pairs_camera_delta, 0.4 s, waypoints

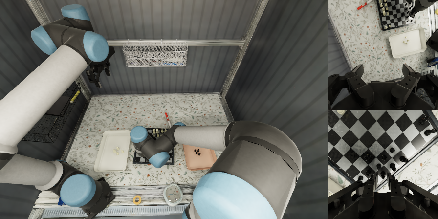R -109 284 828, 1 63 78, 72 54 -44, 22. L -298 -146 694, 1 63 77, -23 75 -61, 85. Camera 876, -1 -63 -78

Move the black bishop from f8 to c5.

R: position x=+1 y=+1 z=+0 rotation rx=-0.1 ry=+0.0 rz=+0.0 grip=-22 | L: position x=+0 y=+0 z=+0
